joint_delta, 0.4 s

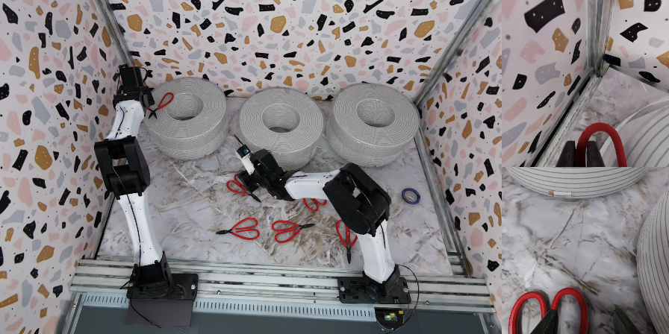R joints 45 121 69 12 2 3, 379 76 43, 56 52 -65, 68 -74 0, 42. L joints 11 134 118 -24 -14 -9, 614 474 157, 68 39 -63, 48 -88 -2, 9. Camera -147 48 931, 52 1 -85, 2 -100 0

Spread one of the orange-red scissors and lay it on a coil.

R501505500505501501480 L499499503497500497513
